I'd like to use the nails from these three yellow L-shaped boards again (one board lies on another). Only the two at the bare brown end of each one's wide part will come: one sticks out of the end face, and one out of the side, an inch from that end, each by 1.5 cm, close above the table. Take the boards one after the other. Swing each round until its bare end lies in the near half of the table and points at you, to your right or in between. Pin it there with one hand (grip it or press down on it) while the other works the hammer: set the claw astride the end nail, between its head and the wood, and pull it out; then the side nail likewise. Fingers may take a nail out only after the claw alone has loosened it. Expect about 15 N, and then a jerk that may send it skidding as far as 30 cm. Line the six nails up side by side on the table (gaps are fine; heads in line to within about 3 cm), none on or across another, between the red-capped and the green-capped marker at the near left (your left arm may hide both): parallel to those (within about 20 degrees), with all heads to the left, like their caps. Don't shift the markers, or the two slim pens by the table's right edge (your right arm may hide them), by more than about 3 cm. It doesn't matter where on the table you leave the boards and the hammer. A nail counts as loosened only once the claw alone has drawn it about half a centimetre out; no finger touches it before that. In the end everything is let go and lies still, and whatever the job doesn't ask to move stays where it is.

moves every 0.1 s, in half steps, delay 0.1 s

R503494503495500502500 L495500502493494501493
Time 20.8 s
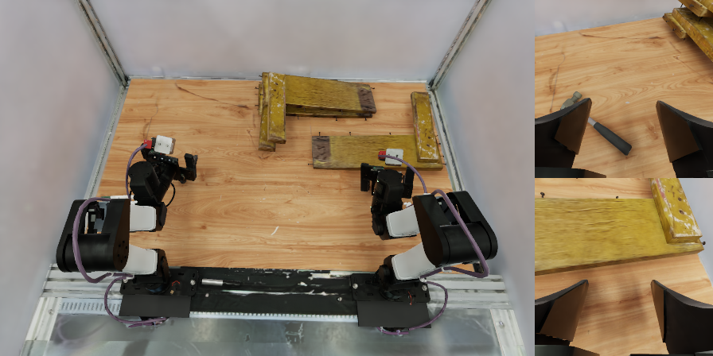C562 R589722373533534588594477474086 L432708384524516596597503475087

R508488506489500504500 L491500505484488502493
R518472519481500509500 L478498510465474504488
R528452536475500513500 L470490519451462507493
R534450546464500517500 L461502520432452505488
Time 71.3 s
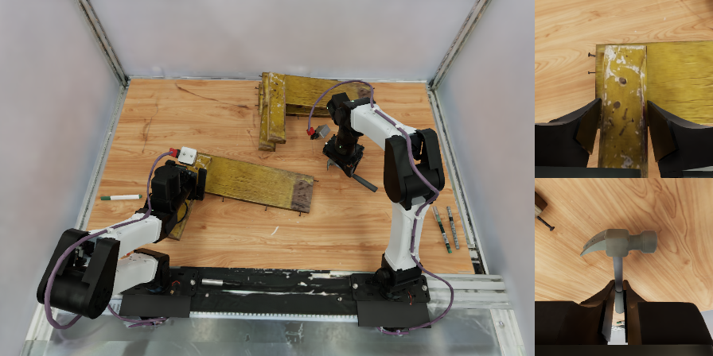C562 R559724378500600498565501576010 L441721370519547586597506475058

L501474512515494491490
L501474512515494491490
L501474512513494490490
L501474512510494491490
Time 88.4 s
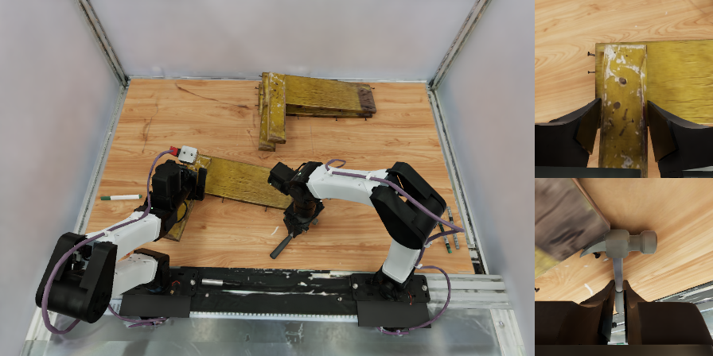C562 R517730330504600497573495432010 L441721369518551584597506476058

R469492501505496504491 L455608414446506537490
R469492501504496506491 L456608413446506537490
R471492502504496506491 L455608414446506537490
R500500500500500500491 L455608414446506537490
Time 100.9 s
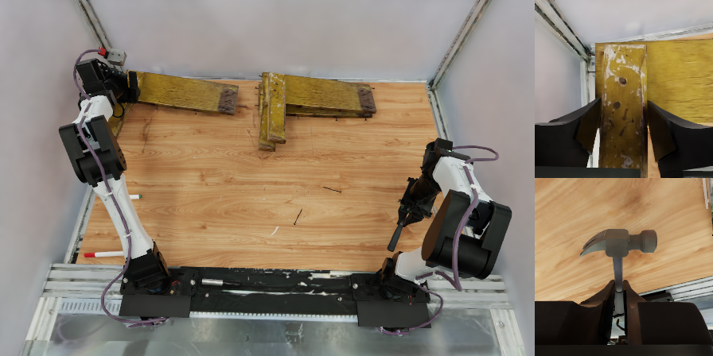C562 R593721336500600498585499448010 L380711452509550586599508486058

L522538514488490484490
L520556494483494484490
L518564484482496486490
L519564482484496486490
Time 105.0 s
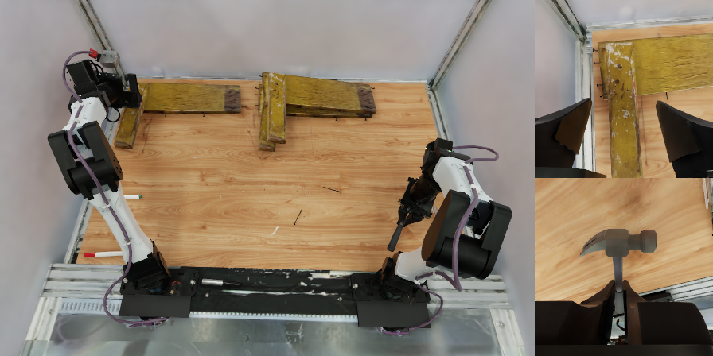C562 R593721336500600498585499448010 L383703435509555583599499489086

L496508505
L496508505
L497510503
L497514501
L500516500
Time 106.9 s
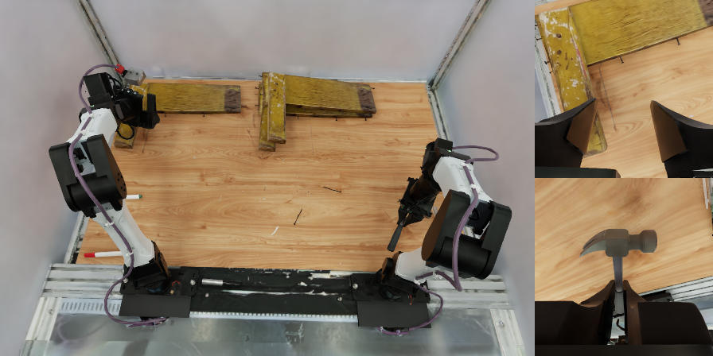C562 R593721336500600498585499448010 L408704413529565570593500463068

L670512374480552506495
L668516378480552506491
L666512381481550509494
L663514389482548512491
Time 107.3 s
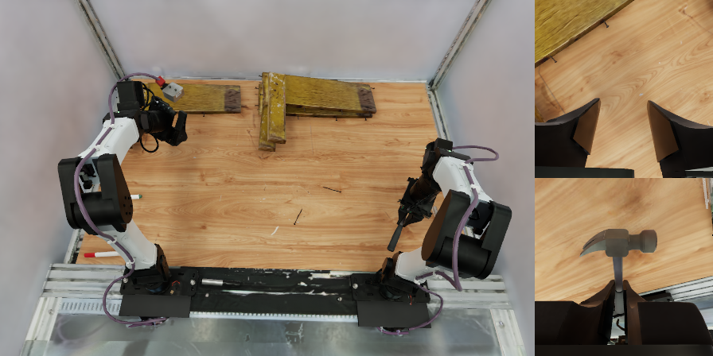C562 R593721336500600498585499448010 L435705398544572554579498439058

L659518393483546514495
L655524398484544517492
L650528404485540520495
L649530411484538521491
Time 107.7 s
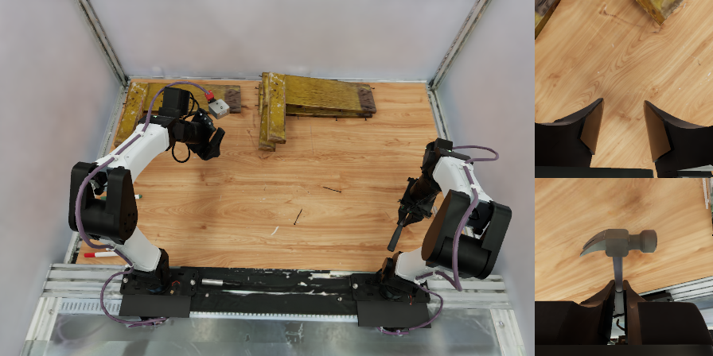C562 R593721336500600498585499448010 L462707385552578536559498419049

L648534419484538521494
L649538435486534522491
L650538444488534523495
L652538449489532524492
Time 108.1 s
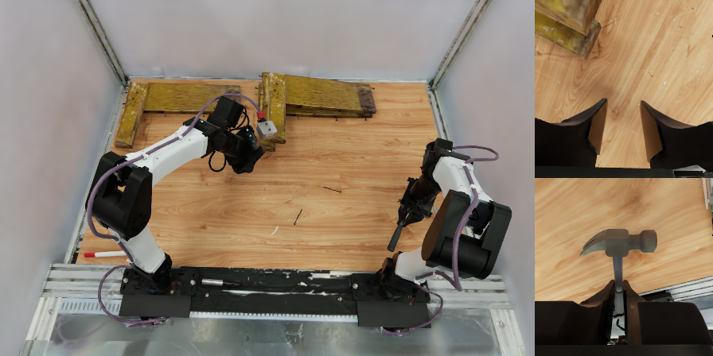C562 R593721336500600498585499448010 L489712375551584519536499407039

L652536454489534524495
L649536459491532525495
L642540460491530525500
L633540463492522523500
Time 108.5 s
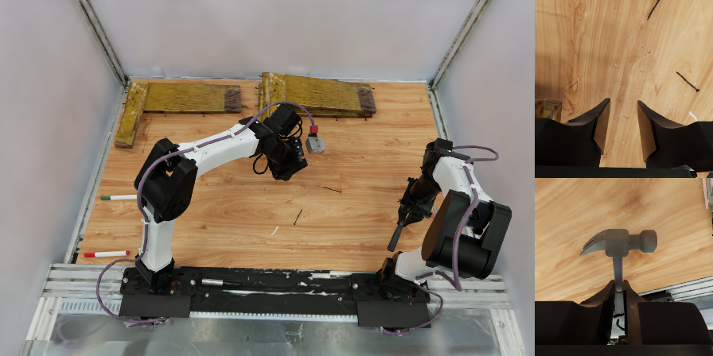C562 R593721336500600498585499448010 L517716371547588506515499401033

L621540464494514519500
L608538469495506517500
L598536471494498515500
L570530474494494513500
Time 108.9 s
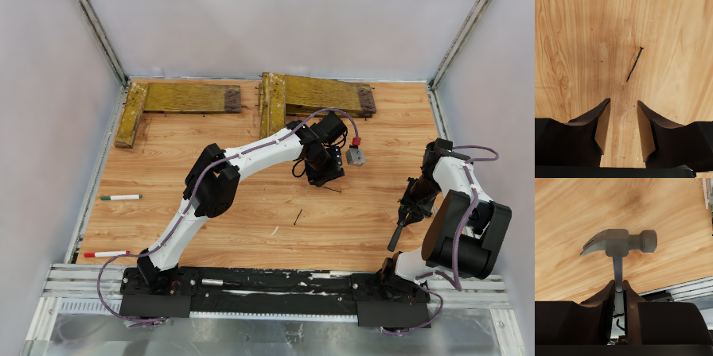C562 R593721336500600498585499448010 L541722369545589503505500400033

L542526475492492514500
L504518476491492516500
L490508483494492513500
L479506482494494513500
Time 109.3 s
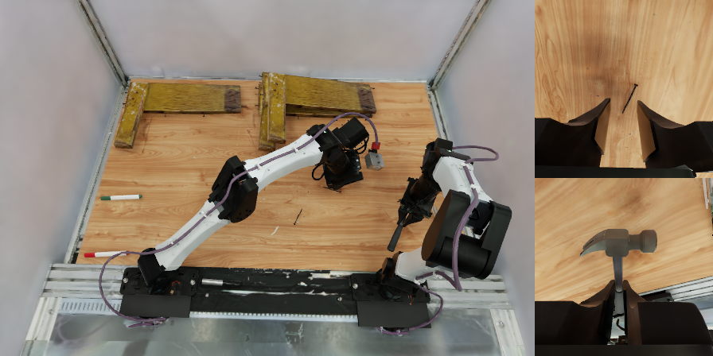C562 R593721336500600498585499448010 L548724368543590502506499400033

L483504484495494511500
L485504485496494509500
L489502486497494507500
L492504488498496505500
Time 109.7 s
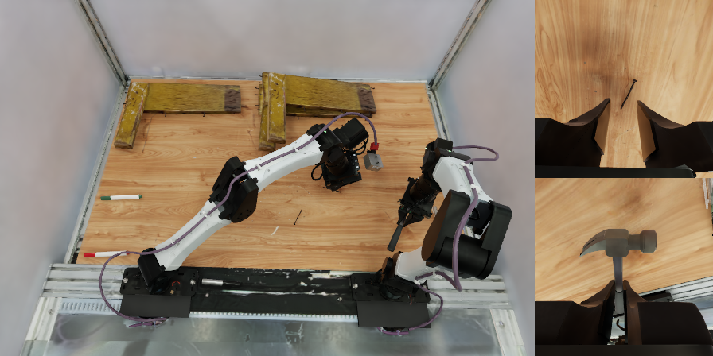C562 R593721336500600498585499448010 L547725367541591502508498400033

L496502489
L497502492
L498500495
hold
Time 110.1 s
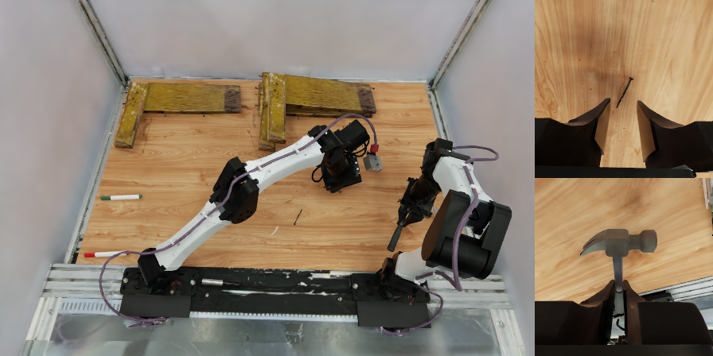C562 R593721336500600498585499448010 L546725366539592501509498400033

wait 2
L499506502
L499512502
L499512502
L506504507503502493500
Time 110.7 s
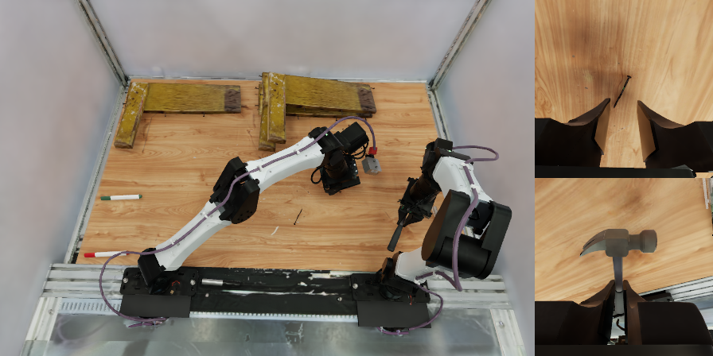C562 R593721336500600498585499448010 L544728365536593499509496400033

L513498510505502489500
L517488512506502487500
L517490512505502489500
L517496512505502489500
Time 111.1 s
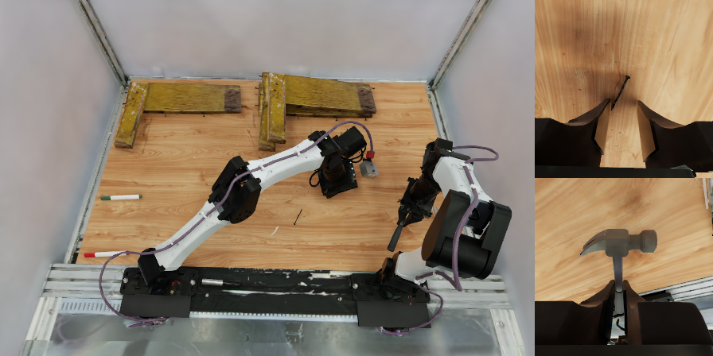C562 R593721336500600498585499448010 L544730364535593499509496400033

L500500500500500500500
hold
hold
hold
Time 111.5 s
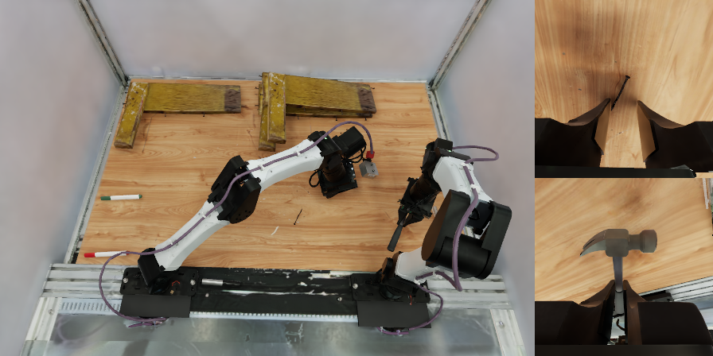C562 R593721336500600498585499448010 L544730364536593499509496400033

L500500500500500500467
L500500500500500500467
L500500500500500500480
hold
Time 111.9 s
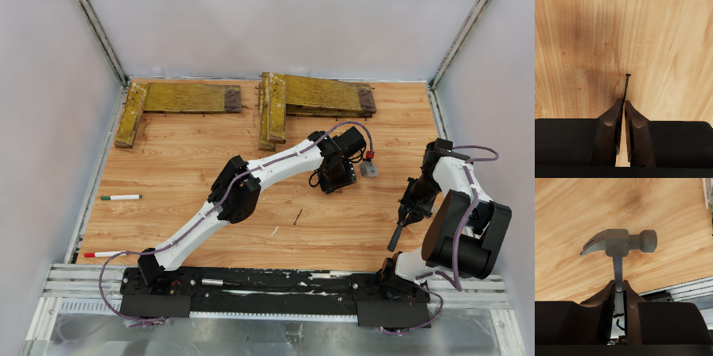C562 R593721336500600498585499448010 L544730364535594499509496400002

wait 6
L502484501
L502472501
L487448499500492500499
L472434494500484500499
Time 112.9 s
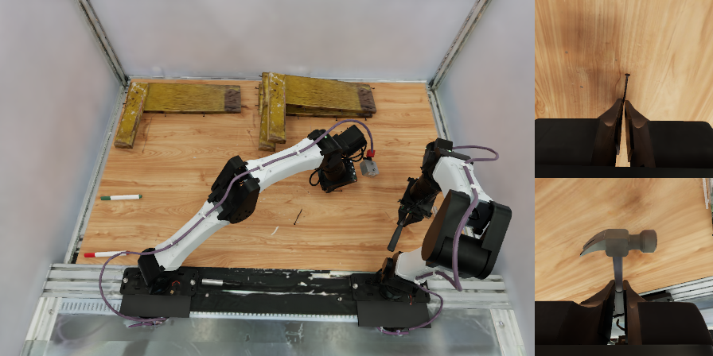C562 R593721336500600498585499448010 L544727365537593500509497401002

L423446481498460504499
L387438474500440500499
L366428476508420492499
L380422495517406481499
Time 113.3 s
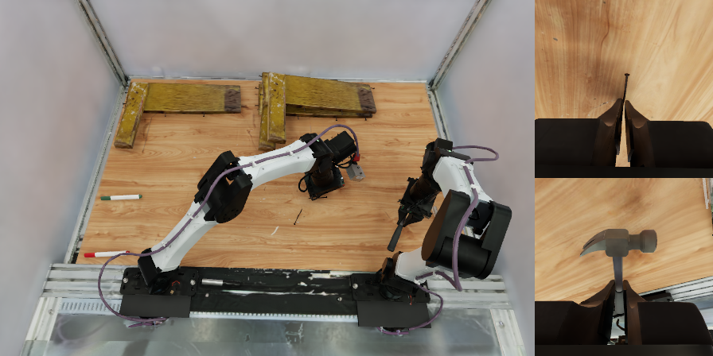C562 R593721335500600498585499448010 L525726355524597500530493405002

L385438504522398479499
L377462507519394482499
L365480504516392488499
L361484497514392489499
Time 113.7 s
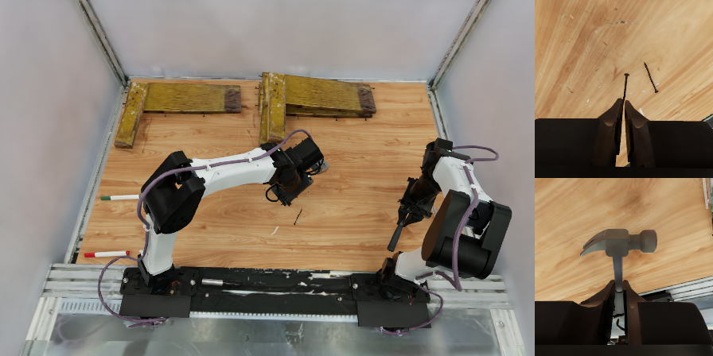C562 R593721335500600498585499448010 L504721349522596518569498428002

L357482496513390490499
L353480492515390491499
L347484489513392495499
L339490483510392498499
